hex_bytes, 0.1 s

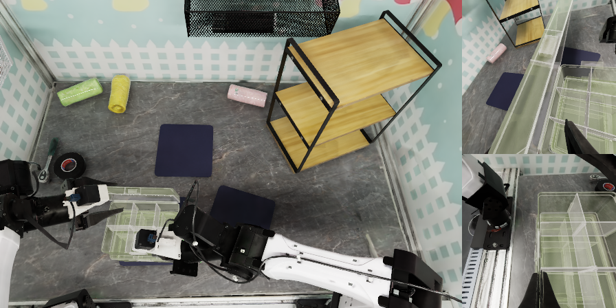R -127 689 125, -78 62 1, 1 0 100, 1. L -226 633 227, 78 48 39, 29 28 -92, 50. Camera 863, 4 88 47, 100 -4 0

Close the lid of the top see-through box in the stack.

800800800800800800FFF7FC80280280080080075C
